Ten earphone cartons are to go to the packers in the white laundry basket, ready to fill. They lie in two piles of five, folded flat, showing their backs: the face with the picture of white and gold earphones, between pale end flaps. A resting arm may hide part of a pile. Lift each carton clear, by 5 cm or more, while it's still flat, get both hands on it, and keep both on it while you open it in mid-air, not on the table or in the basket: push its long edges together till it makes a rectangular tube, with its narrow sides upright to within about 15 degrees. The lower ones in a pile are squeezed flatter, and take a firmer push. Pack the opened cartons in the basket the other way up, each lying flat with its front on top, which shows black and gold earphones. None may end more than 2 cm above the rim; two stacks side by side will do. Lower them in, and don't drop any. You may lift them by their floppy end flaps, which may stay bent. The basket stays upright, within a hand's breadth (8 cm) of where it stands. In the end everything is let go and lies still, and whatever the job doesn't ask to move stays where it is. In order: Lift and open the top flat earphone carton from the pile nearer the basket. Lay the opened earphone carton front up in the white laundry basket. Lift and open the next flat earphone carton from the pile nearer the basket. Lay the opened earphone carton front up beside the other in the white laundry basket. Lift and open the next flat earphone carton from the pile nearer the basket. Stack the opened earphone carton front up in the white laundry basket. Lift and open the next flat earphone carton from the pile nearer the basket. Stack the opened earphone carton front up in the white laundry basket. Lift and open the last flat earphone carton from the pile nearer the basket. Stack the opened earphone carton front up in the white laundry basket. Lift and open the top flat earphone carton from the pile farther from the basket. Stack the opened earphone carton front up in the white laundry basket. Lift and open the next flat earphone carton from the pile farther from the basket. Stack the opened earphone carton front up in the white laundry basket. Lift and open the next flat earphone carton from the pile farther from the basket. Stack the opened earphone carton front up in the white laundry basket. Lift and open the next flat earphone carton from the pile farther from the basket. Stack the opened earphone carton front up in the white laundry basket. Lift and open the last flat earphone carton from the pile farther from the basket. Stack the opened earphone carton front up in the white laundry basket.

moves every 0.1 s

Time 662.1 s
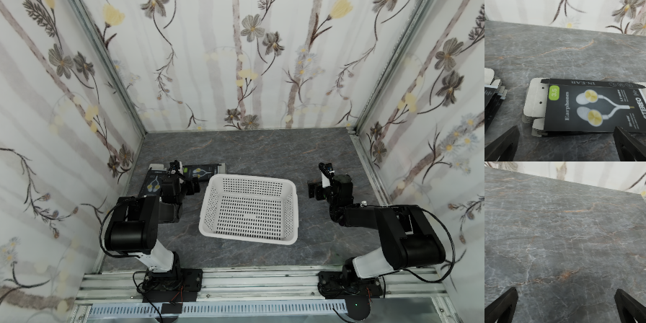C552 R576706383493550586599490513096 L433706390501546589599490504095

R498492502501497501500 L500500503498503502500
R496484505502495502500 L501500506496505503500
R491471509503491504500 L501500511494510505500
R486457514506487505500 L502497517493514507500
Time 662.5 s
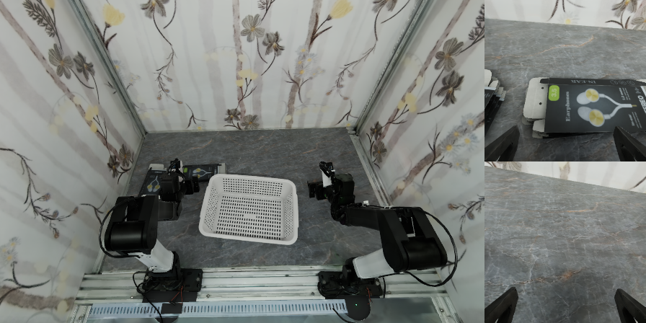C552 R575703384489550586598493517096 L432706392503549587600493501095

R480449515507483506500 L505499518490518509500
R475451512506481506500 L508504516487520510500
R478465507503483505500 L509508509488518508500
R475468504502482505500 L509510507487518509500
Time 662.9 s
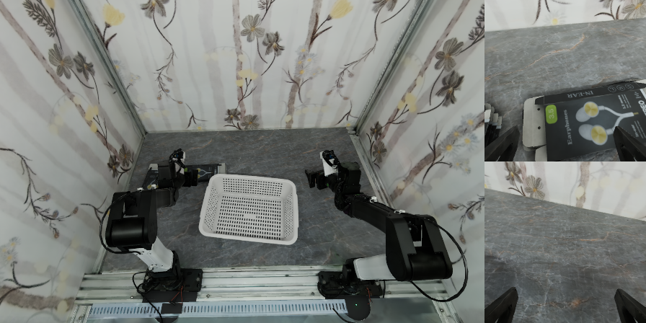C552 R571691389475544586596497529096 L433704398510555583599500488095

R472467503502481505500 L509511507485520509500
R477471503502484504500 L507507506488516507500
R474467503503483504500 L507505506488518508500
R471468501503481505500 L509507503487519509500
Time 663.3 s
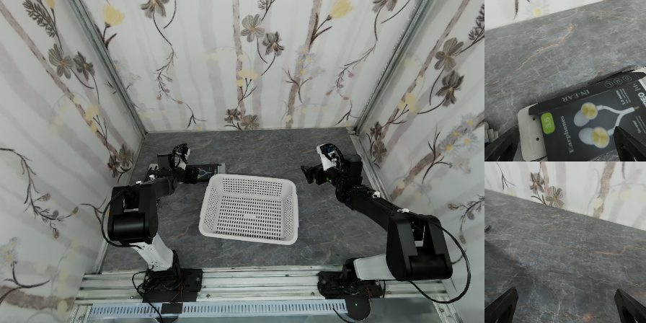C552 R564683390459542581590501544096 L434705401518565574596507471095

R466467500503479506500 L510508506485522510500
R464468500503478506500 L511506505485524510500
R465475498501478505500 L512507501484525511500
R463481496500477505500 L513509497483525511500
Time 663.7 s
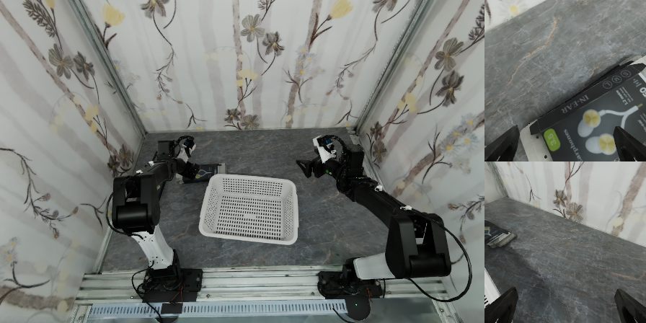C552 R556674391444537574581504559096 L435705407523575562587513452095

R464484495500477505500 L514510494483525511500
R466485494500478505500 L515510492482525511500
R468485494501479505500 L517509490482526511500
R469485493501480504500 L516509489483525511500
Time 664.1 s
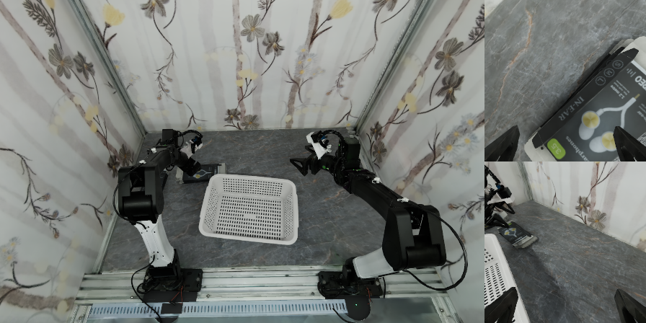C552 R548670391430534563569508572096 L438705409525585547573515433095

R471486493501480504500 L514509486483525512500
R473487493501481504500 L511510485483524513500
R476489494502482504500 L510509484483524513500
R477490493501482504500 L508509484483524514500
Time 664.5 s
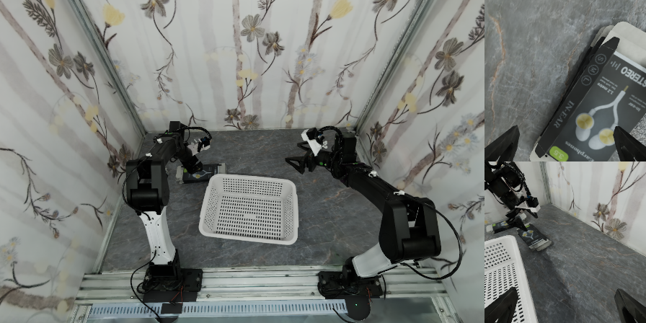C552 R542668391420531552557510582096 L442706410523592531554515417095

R478491493502483504500 L508508482483524514500
R479490493502483504500 L507509481483524514500
R480491493502484504500 L506509479483523514500
R481491493502485504500 L505509479484522513500
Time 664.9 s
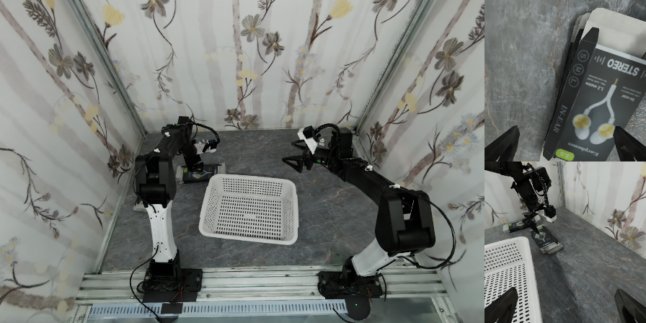C552 R537666390413528542546510588096 L444707409515597518533512406095

R483491493502486504500 L503508479485520512500
R484491493502487503500 L502507479485518512500
R485491494502488503500 L501507481487516511500
R485492494502488503500 L501507482487515510500
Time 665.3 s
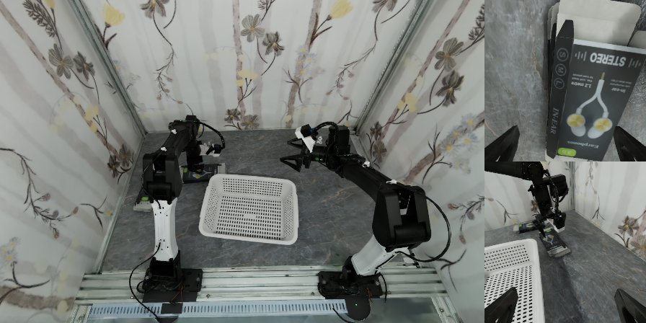C552 R534665390409525534537510592096 L445708408506599508516507402095

R486493494502489503500 L500507483488513508500
R487494494502490503500 L500507485489512507500
R490494495501492502500 L499506486491509505500
R492494495501494502500 L500504486492506503500
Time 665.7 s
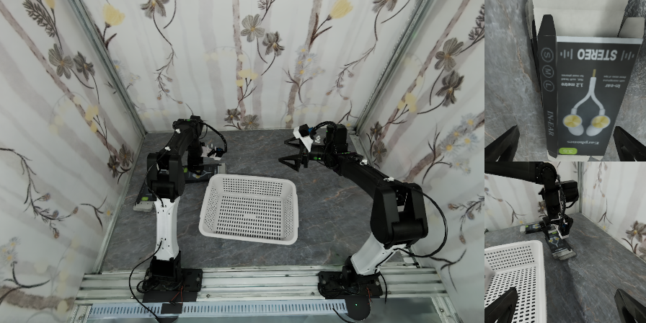C552 R532664389407524529532509594096 L445709407501600503507503400095

R494495496501495502500 L500503488493504502500
R494496496501495501500 L501503489493502501500
R494496497501496501500 L501503490494502501500
R495497497500496501500 L502503490494502501500
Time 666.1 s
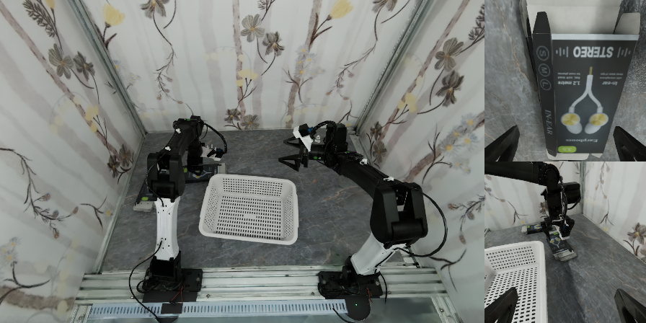C552 R531663389407523528530509595096 L445709406500600502505502400095

R496498498500497501500 L502503490495502501500
R497499498 L501502493496501500500
L500501496
hold
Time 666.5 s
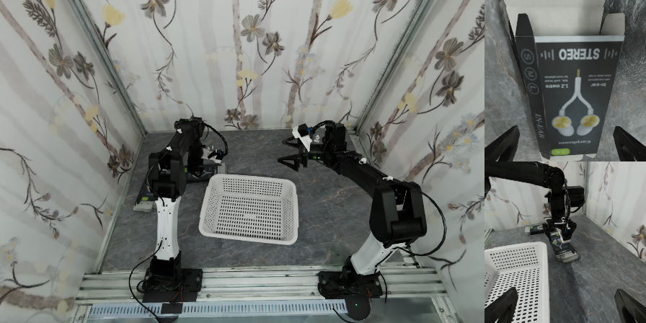C552 R530663388406522525528509596096 L445710404499600498504498400095

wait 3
L500503500
L501507498500499500500
L501509498
L500511498
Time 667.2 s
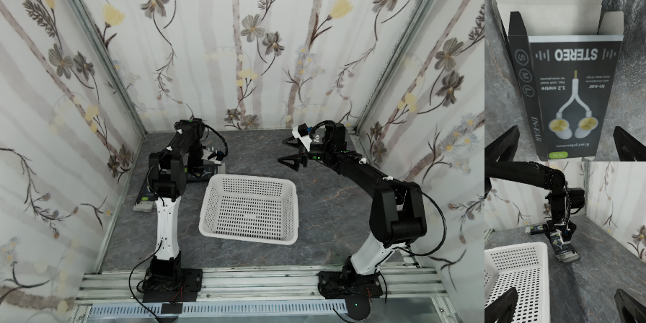C552 R530663388406522525528509596096 L445711403499600496504496400095

L500510500
L500510501
L500511501
L500512501
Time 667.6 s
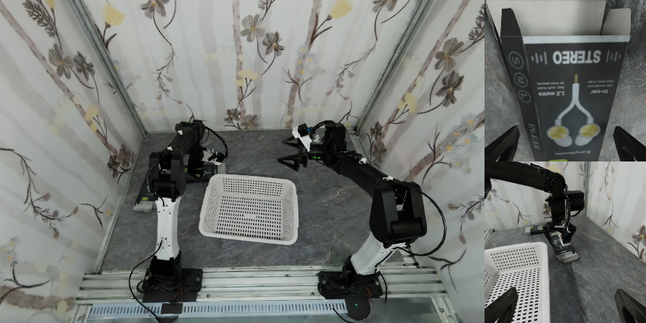C552 R530663388406522525528509596096 L445713403499600497504497400095

L500510501
L500508501
L500506500
L500506499
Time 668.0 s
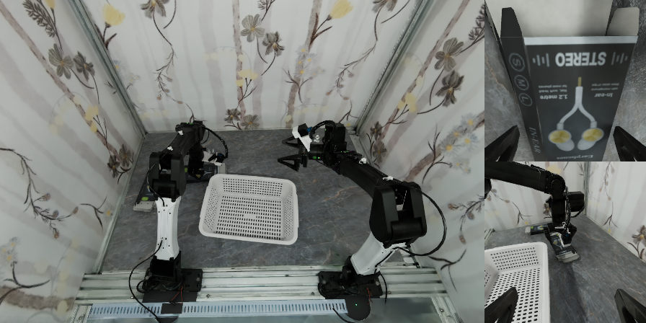C552 R530663388406522525528509596096 L445714403499600497503497400095

L500506499
L500504499
hold
hold
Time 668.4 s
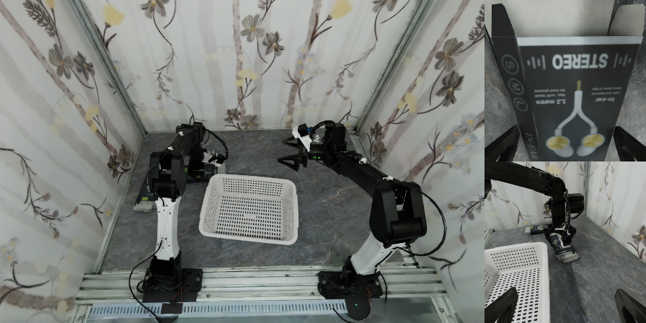C552 R530663388406522525528509596096 L445716403499600497504497400095

hold
hold
hold
L500499499500500500492
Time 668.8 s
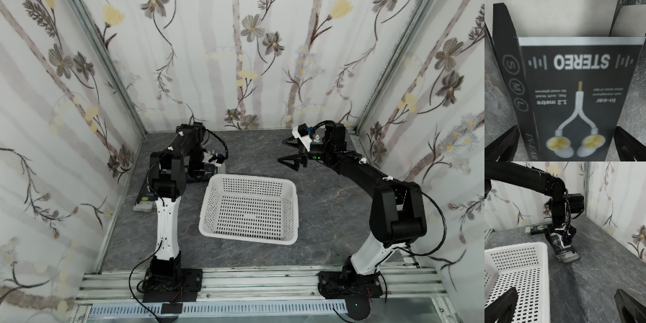C552 R530663388406522525528509596096 L445716403499600497504497400093

L500499500500500500492
L500499500500500500495
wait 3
R498501501500500501500
R497501502
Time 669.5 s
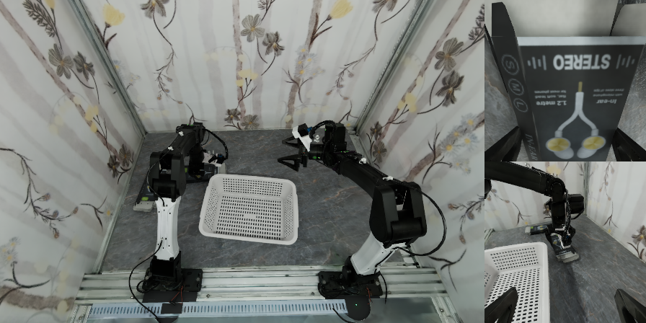C552 R530663388406522525528509596096 L445716403499600497504497400088

R494502504500499503500 L500490500500500499500
R491504504500498504500 L500482500500500498500
R489505505500497505500 L503476503501499492500
R488504504500496506500 L506474506503498486500
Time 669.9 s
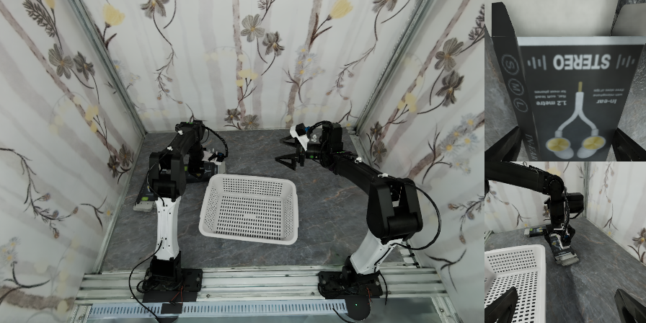C552 R528664391405519525527509596096 L446713404502600498505497400088

R489503503500495507500 L512473509505497480500
R489502501500495507500 L515470513508495477500
R489502500500494507500 L523463518512495474500
R489503499500494507500 L529456522516495473500
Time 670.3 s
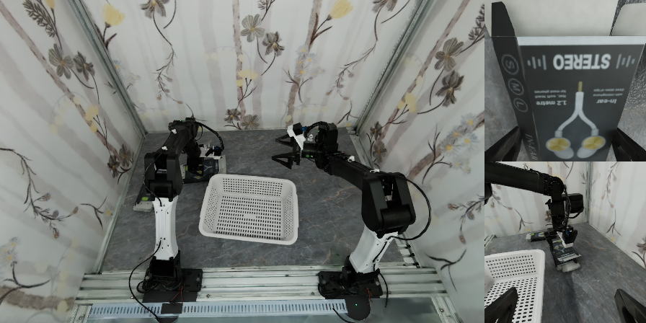C552 R525665393403514522523510597096 L449709406520598501511499401088

R490503499500494507500 L534451524518495472500
R491504499500494507500 L535451522518495472500
R491503498501494507500 L536454519516495471500
R491503498501494506500 L536455517515496471500
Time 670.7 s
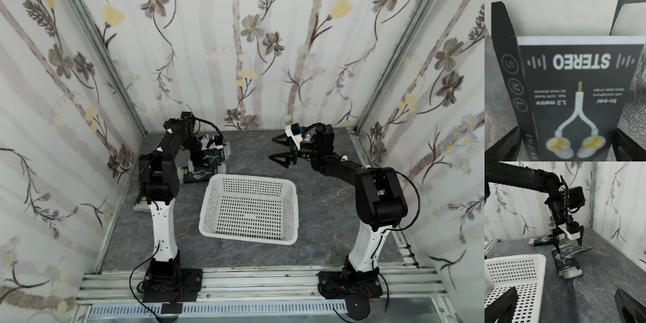C552 R522666394402508518519510598096 L458699410542590515517508402088

R492503497501494506500 L537453516515496470500
R492503497500494506500 L538449515516497470500
R493502498501494506500 L539446512516498469500
R493501498501494505500 L540443510516499469500
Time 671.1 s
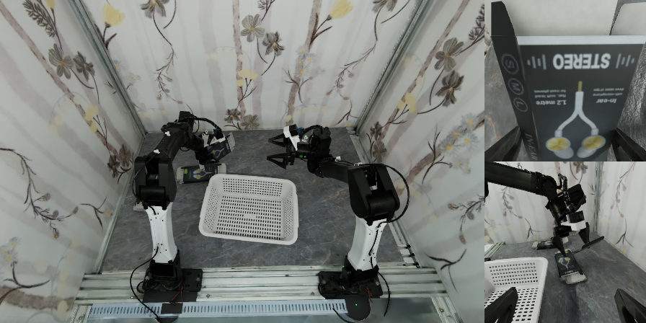C552 R520668395401503513514511598096 L466692412561575525526511404088

R493500498502494505500 L541441507515500468500
R493497499502494505500 L543440504514502468500
R493496500503495505500 L544440500514504468500
R493497499503495504500 L543439497514505468500
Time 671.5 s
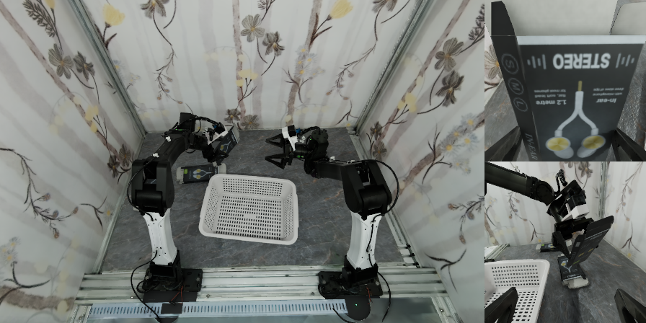C552 R518669396400499509509510599096 L476684412576558530531509405088

R494497499502495504500 L539440494513506470500
R494497499502496503500 L536440493513507471500
R495498499502496503500 L532442492512507474500
R495499499502497503500 L530444489512508475500
